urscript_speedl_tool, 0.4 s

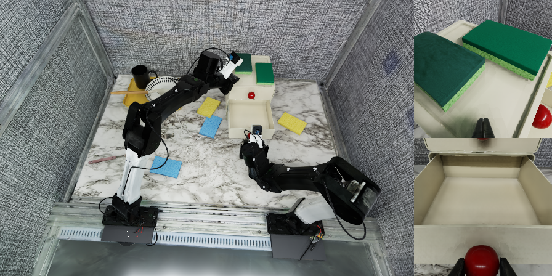R 178 783 497, 5 32 95, 100 -1 -5, 31. L 118 662 705, 76 41 50, 54 2 -84, 0. Camera 900, 0 84 54, 100 0 0

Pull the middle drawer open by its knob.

speedl(in_tool([0.002, -0.001, 0.000, -0.01, 0.02, 0.00]), a=5) # right
rq_move(60) # right
speedl(in_tool([0.001, -0.001, -0.001, -0.01, 0.00, 0.01]), a=5) # left
rq_move(255) # left
